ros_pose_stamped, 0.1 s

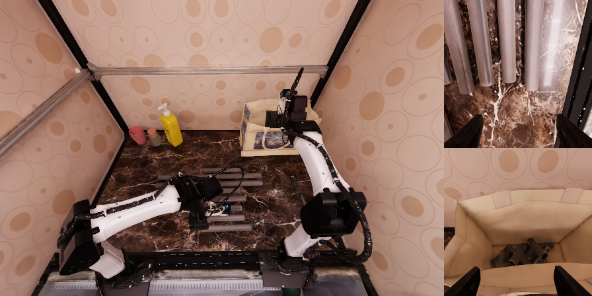R 501 -329 327, 86 -6 -50, -7 -100 1, 79. L 158 9 115, 2 -11 -99, -100 4 -2, 79. Camera -55 -51 795, 64 -4 -77, -6 -100 1
right_pose: {position: {x: 0.5008, y: -0.3290, z: 0.3273}, orientation: {x: 0.866, y: -0.027, z: 0.499, w: 0.020}}
right_gripper: {position: 0.0790}
left_pose: {position: {x: 0.1577, y: 0.0092, z: 0.1150}, orientation: {x: 0.693, y: -0.719, z: 0.045, w: 0.030}}
left_gripper: {position: 0.0792}

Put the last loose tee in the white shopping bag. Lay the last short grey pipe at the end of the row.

finished: true
